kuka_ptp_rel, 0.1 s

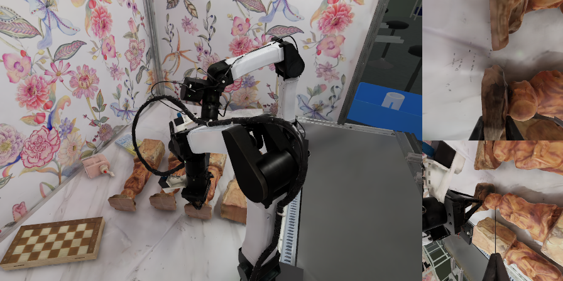R joints 36 98 82 -55 -34 28, 248 -4 176, -11 61 -79, 21 -76 -62, 2. L joints -35 93 62 -60 1 -42, 221 145 73, -2 -1 -100, 12 -99 0, 24. Camera 11 595 675, 28 -75 -59, -94 -34 -1

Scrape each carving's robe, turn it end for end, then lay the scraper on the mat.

R: PTP_REL {A1 -0.90, A2 -0.61, A3 -1.22, A4 -0.09, A5 0.01, A6 0.04}
R: GRIP(0.0)
L: GRIP(0.0)
